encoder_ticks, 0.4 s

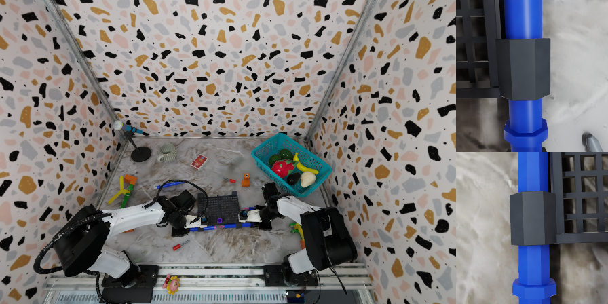R joints 14 86 36 -35 -28 -79, 197 -175 17, -4 48 -88, 100 7 -1, 16. L joints -43 88 43 -38 8 42, 172 113 23, 1 -19 -98, -100 -8 1, 15. Camera -114 -55 889, 64 -1 -76, 0 -100 1
2203,3031,2453,1655,1727,1153,16,1558,3047,2540,1613,2136,2520,15

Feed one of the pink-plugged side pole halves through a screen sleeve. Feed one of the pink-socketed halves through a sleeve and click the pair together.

2191,3030,2462,1637,1723,1129,0,1572,3040,2535,1620,2148,2539,0
